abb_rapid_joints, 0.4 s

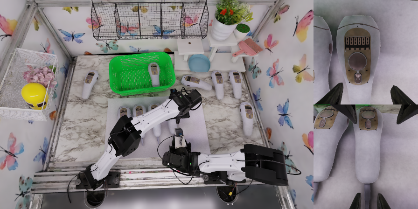R joints 78 86 29 -10 51 58, 178 -82 45, 81 10 -58, 13 -99 1, 21. L joints -56 133 121 -70 -12 -62, 298 -80 87, 26 0 -96, 10 -99 3, 69. Camera -39 40 894, 44 -3 -90, -3 -100 2
T_ROB_R: MoveAbsJ [78.0,85.6,29.3,-9.6,50.6,58.3], vmax, fine, tool0;
T_ROB_R: g_MoveTo 20.6;
T_ROB_L: MoveAbsJ [-56.1,132.9,121.3,-69.7,-12.3,-62.0], vmax, fine, tool0;
T_ROB_L: g_MoveTo 68.9;

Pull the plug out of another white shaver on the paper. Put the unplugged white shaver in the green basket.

T_ROB_R: g_MoveTo 20.8;
T_ROB_L: MoveAbsJ [-56.4,132.0,121.0,-72.8,-12.8,-62.9], vmax, fine, tool0;
T_ROB_L: g_MoveTo 70.2;
